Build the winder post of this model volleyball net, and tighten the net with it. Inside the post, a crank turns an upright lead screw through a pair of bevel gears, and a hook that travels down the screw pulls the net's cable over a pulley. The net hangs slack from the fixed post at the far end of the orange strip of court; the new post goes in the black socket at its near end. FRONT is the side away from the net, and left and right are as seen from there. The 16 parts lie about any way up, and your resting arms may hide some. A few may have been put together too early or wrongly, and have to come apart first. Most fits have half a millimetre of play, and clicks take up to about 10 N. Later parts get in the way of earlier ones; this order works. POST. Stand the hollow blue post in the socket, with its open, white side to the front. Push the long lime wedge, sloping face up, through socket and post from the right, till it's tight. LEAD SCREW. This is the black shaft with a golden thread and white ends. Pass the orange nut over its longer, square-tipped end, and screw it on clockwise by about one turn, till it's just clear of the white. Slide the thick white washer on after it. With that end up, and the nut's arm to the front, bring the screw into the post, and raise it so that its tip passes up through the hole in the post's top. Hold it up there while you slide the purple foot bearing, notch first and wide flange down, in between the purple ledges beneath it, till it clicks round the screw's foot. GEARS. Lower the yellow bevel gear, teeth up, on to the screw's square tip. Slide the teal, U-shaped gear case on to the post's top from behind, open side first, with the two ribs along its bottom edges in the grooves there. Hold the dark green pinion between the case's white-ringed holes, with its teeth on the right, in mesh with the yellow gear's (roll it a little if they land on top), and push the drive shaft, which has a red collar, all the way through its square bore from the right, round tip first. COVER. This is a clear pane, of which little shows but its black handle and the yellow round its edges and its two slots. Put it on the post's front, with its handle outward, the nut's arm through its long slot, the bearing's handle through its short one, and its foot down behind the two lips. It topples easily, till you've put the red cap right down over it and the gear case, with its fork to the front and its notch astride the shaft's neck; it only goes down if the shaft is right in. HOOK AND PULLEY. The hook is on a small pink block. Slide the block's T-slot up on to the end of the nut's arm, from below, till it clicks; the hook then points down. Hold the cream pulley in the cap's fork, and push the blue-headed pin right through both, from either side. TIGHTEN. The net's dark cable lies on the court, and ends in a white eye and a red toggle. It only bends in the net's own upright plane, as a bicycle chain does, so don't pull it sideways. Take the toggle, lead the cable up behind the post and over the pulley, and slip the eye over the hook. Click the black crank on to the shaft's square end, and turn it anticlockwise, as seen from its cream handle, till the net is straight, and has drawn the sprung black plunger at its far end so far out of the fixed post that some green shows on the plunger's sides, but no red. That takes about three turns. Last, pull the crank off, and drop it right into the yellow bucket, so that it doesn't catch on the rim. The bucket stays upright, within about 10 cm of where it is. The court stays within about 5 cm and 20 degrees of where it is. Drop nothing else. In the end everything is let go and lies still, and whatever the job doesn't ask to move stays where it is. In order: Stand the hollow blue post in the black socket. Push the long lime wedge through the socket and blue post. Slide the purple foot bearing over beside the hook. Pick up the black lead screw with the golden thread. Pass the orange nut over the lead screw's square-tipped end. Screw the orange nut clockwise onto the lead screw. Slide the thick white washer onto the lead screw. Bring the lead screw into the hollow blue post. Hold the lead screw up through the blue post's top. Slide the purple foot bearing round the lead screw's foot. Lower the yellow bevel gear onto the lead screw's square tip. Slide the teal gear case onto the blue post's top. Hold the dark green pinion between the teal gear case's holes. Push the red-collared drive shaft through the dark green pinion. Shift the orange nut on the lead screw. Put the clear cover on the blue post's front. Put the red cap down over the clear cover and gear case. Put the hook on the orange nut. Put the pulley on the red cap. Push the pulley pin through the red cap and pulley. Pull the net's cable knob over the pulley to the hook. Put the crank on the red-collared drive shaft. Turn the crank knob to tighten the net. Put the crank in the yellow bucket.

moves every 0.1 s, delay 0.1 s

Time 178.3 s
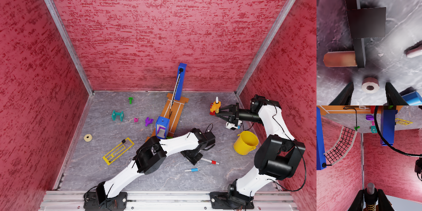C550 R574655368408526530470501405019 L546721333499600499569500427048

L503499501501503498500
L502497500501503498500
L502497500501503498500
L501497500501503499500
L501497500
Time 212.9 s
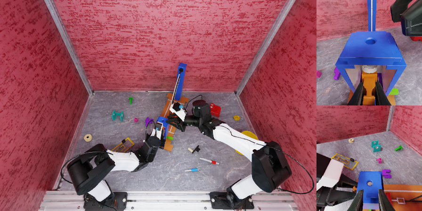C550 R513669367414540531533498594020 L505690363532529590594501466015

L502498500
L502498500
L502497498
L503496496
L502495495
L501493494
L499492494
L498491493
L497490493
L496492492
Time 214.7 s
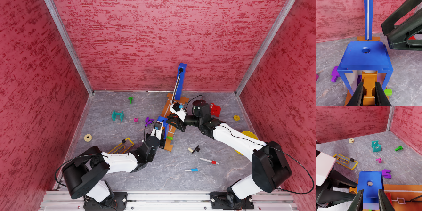C550 R512669367414540531533498594020 L506686361536527589593498463015

L493503497499497503490
L494503499500498502490
L495503500
L497503501
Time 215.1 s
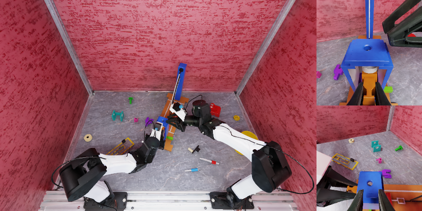C550 R512669367414540531533498594020 L505686360535528590593499464015

L499502501
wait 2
L500501499
L499501498
L499499498
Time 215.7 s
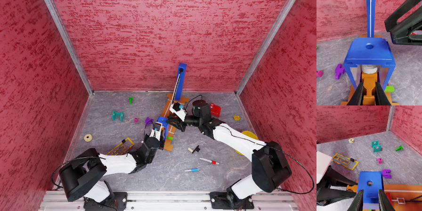C550 R512669367414540531533498594020 L504687360534528590594500465015

L499496498
L500493499
L500492499
L500493500
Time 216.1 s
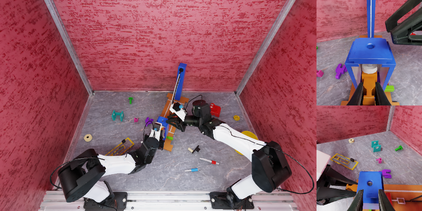C550 R512669367414540531533498594020 L504686360534528590594499465015

L501493500
L501493500
L502493501
L503493501
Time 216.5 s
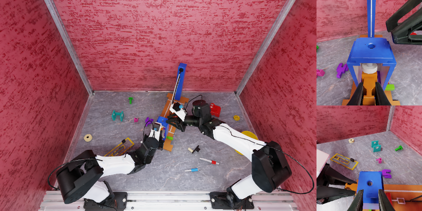C550 R512669367414540531533498594020 L503686360534529590594500465015

L503493501
L503492502
L503492502
L503492502
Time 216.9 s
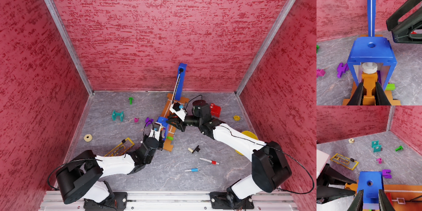C550 R512669367414540531533498594020 L503686360534529589594500465015

L503493501
L502496501
L501498500
hold
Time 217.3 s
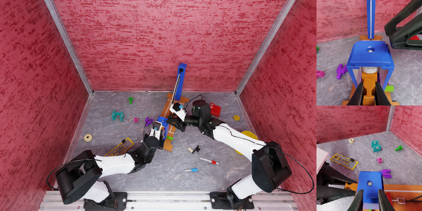C550 R512669367414540531533498594020 L504684360534529590594500465015

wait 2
L500501502502500499508
L500503504503500498500
L501504506505500497500
L502506506507501496500
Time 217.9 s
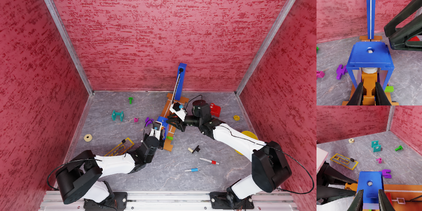C550 R512669367414540531533498594020 L504684360534527590594500465016

L503506506508501496500
L503506507508502496500
L503506508508502497500
L502505508508502496500
